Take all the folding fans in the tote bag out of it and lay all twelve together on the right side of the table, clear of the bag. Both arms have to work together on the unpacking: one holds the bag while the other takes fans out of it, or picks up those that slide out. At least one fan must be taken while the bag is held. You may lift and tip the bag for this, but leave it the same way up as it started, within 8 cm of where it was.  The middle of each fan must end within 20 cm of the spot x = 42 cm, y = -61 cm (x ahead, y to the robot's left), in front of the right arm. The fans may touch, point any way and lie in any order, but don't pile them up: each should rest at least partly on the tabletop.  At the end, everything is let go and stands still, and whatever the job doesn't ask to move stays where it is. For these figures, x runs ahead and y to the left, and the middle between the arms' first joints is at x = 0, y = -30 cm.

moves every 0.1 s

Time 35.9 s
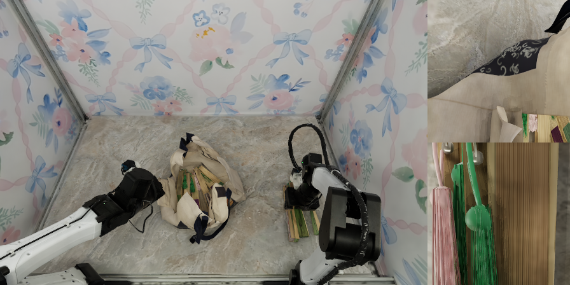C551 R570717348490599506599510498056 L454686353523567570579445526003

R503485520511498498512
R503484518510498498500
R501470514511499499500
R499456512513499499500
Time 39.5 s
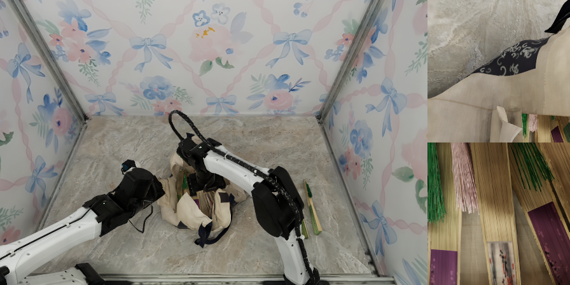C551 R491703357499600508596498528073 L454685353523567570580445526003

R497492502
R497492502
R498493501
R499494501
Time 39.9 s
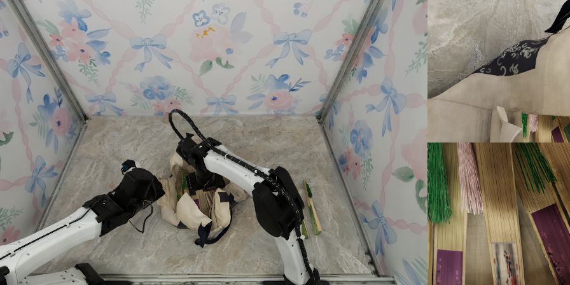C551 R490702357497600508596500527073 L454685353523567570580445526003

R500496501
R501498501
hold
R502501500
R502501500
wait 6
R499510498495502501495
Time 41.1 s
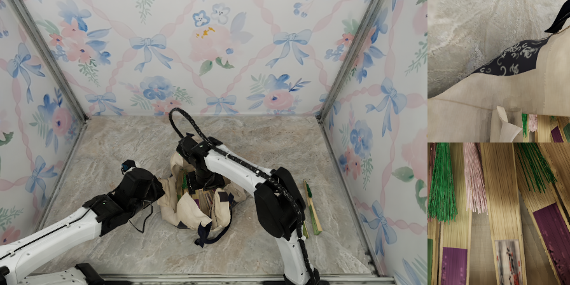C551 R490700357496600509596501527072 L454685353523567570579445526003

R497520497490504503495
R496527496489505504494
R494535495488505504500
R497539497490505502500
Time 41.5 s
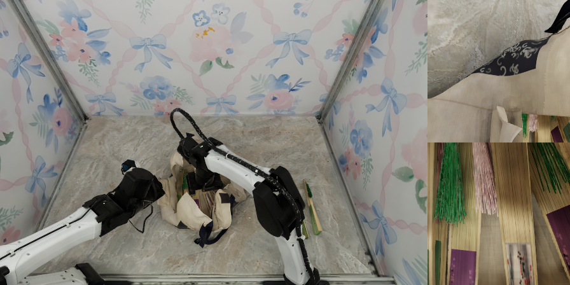C551 R488703356492600505597506525066 L454685353523567570579445526003

R499540497491504500500
R500532497493503499500
R500525495493502499500
R499521494493502499509
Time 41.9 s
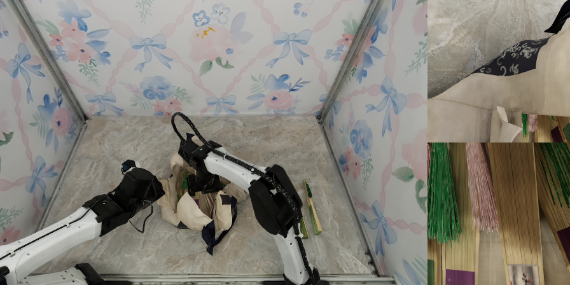C551 R488707357491600504597508524068 L454685353523567570579445526003

R497520494493502499509
R496520493494502498515
R495520494494502498510
R497518494494502498505
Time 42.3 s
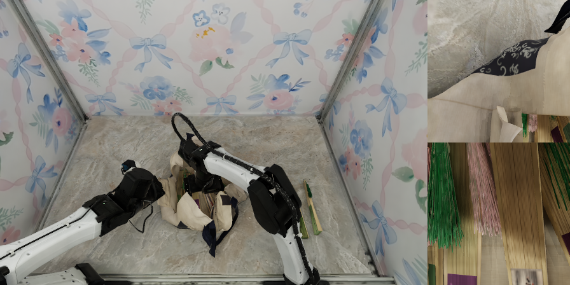C551 R487708357491600503597508523084 L454685353523567570579445526003

R497517494494502498500
R497519494494502498500
R497523494494502498500
R497524494494502498500
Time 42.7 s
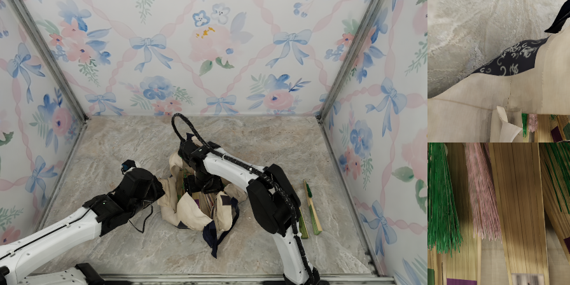C551 R487709357491600503597508523084 L454685353523567570579445526003

R498525494494501498500
R499524493494501498500
R500522492494501498500
R501522491494501497500
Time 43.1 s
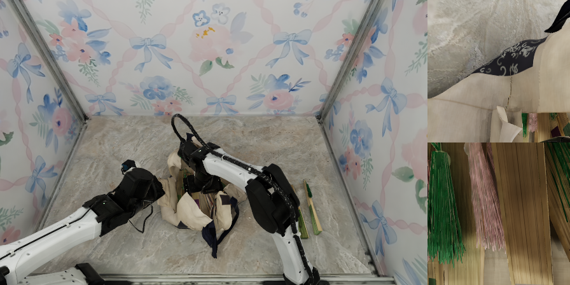C551 R486710358490599504597509523084 L454685353523567570579445526003

R502521491494501496500
R503520491494501496494
R504520491494501495494
R505518492494501495494
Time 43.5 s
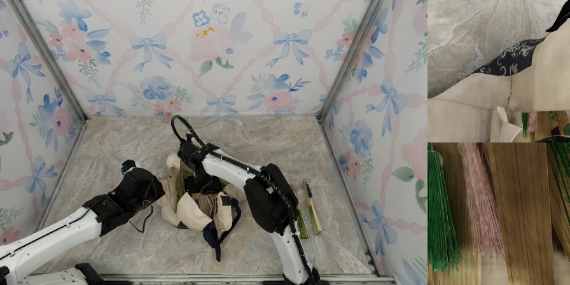C551 R487712358491600503597508522078 L454685353523567570579445526003

R505515492495501496500
R505513493496501496495
R506512494496501495500
R506511494496501495495
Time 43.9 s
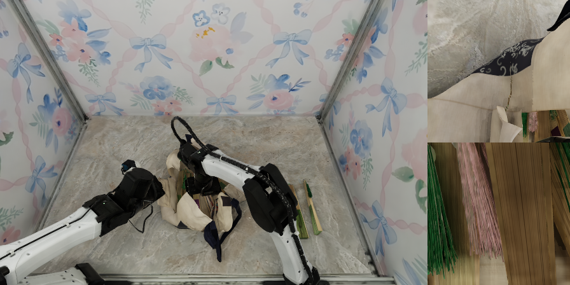C551 R487713357492600502597507522072 L454685353523567570579445526003

R506511495496501495500
R505511495497500495500
R505510496497500496500
R504510496497500496500
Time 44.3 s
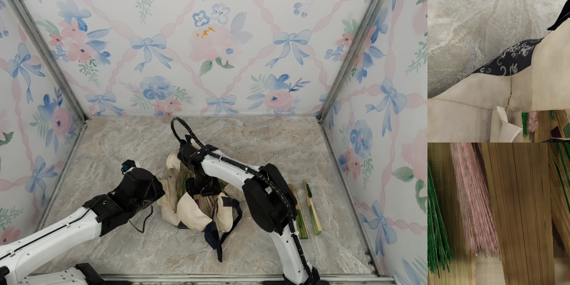C551 R487713357493600501597506522070 L454685353523567570579445526003

R504510497497501496500
R504508497497501497500
R503505499
R503505499
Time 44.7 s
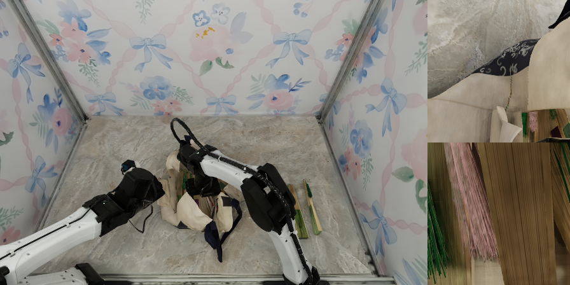C551 R487714356494600500597505522070 L454685353523567570579445526003

R503505499
R503505499
R503505499
R503505499
R502504499
R501504498
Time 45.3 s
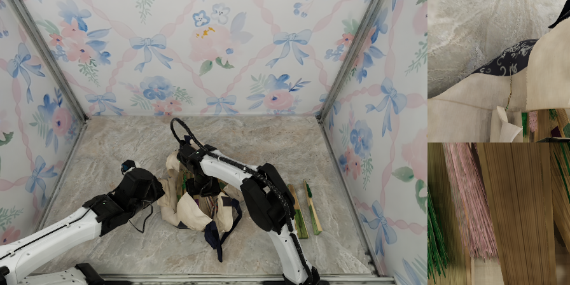C551 R487714356495600500598505521070 L454685353523567570579445526003

R500503498499500499506
R499503498499500499506
R497503498500500499507
R496503498
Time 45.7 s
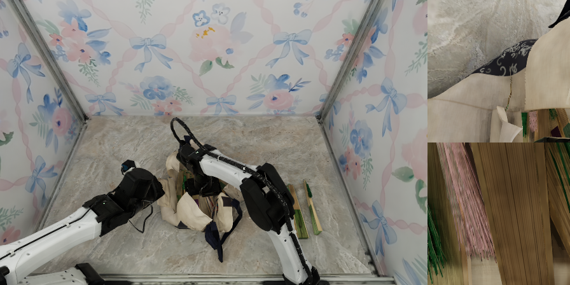C551 R487714356496600499598504520077 L454686353523567570579445527003

R495503498
R494503498
R494502498
R493502498
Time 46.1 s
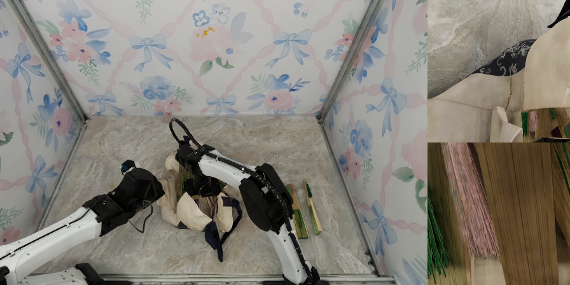C551 R487714356497600500598503520078 L454686353523567570579445527003

R494502498
R494502498
R495502497
R495502497
R500500500500500500500
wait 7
R502490501
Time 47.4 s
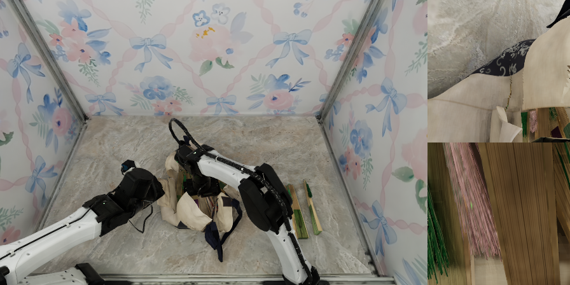C551 R487714356497600500598503520078 L454686353523567570579445526003

R505481502
R504481502
R503483503
R508486503503495501480
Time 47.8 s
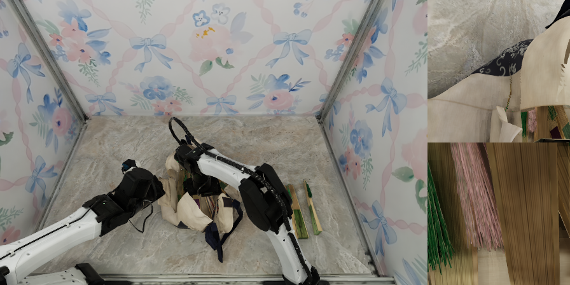C551 R487713355499600498598502520074 L455685353524567571580445525003

R513486504504491500480 L498502500
R515486504505488500472 L498502500
R516484505506488500482 L499501499
R513483506506491501491 L499502499
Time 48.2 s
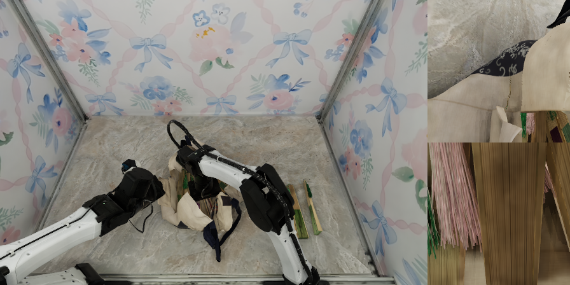C551 R490714354501600498595500530042 L455685353524567571580445525003

R510482507506495501500
R507488508505497502500 L498501500
R506495507505499502500 L498501500
R506500507504499502500
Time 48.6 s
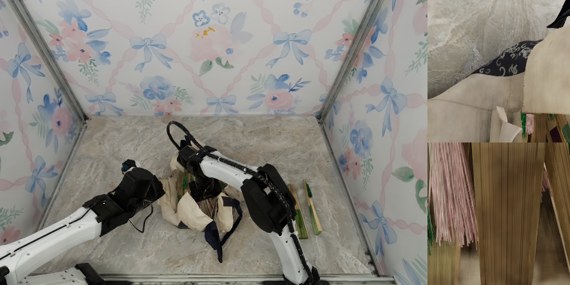C551 R491714354500600500594500533042 L455685353524567571579445526003

R507505506504500501500
R507504506503500501500
R507503506
R508503506
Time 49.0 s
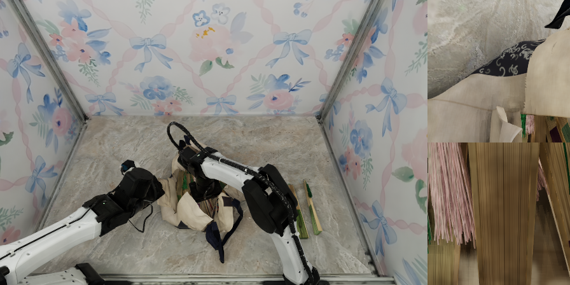C551 R490715354499600501594501533042 L454685353523567570579445527003

R508503506
R508503505502500499460
R508503506502500499460
R508501505502501499476
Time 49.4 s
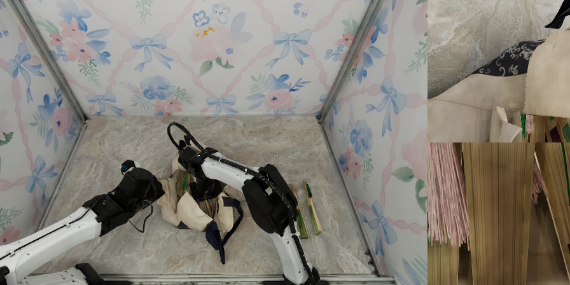C551 R491715355499600501594501533025 L454685353523567570579445527003

R507501504502500499476
R507501505502500499476
R507501505
R507501505
R507501505
R507501504
R507501504
R507501505
R507501505
R507501504
R506490504
R505478503
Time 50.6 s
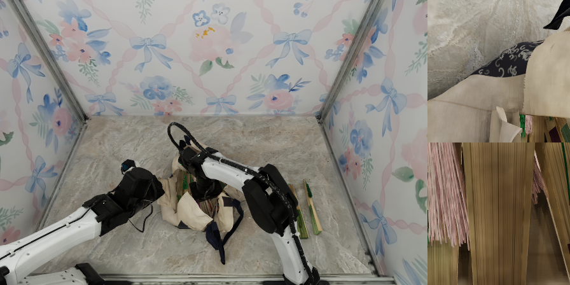C551 R491715355499600501594500533025 L454685354523567571579445526002

R500465503510502502490
R492452505518504505490
R485435508526505510490 L499502499
R478419512533506513490 L499503499
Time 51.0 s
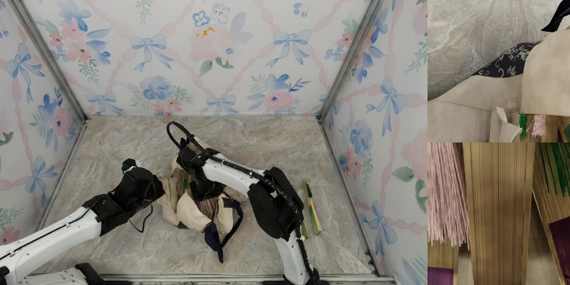C551 R491708355500599513595496531025 L455685354524566571580445524003

R478408515533505514490 L499503498
R483405518530505513490 L499503499
R491399516524503511490 L498503499
R495390512521502510490 L498503499
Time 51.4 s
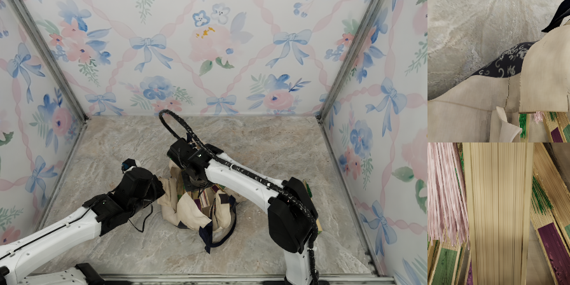C551 R485686359492593536596497529025 L455685354524566571580445524003

R504386506517501508490 L499503499
R513387501514500507490 L499502499
R538407506509503504490 L500502499
R562432512504506501490
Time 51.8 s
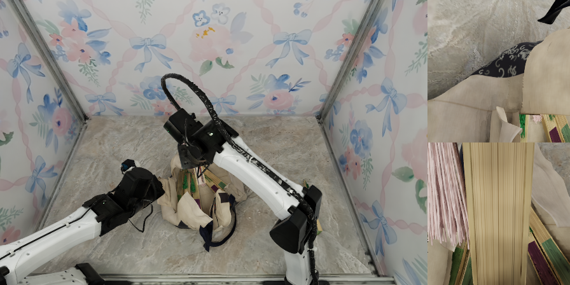C551 R486656363486586549596501527025 L454685354523567571579444526003

R580470512498508497490
R585488509495508498490
R576510490494506501490
R565524479495504503490
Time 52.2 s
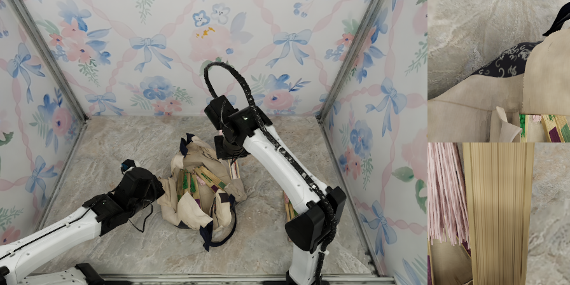C551 R515661366501592539599494513025 L454685354523567571579444526003

R557540474496503505490
R550544479498503507490
R546547485498504508490
R544548488497504508490
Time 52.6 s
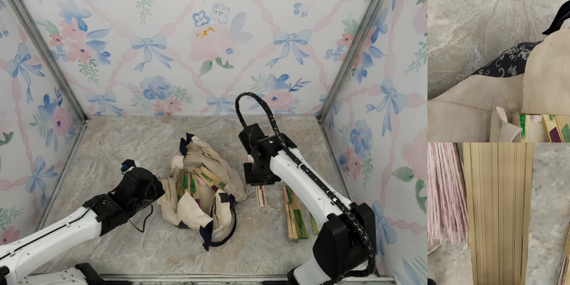C551 R537684354506598521600493505025 L454685354523567571579445526003

R540546490496503508490
R538545490494503507490
R529538494495501507490
R522534498496500506490
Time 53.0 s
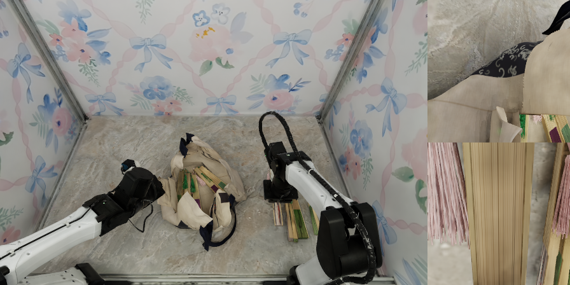C551 R552703346505600505600495497025 L454685354523567571579445526003

R511529504498498505490
R505525507500497505490
R500519510503497504490
R499517512504498504490
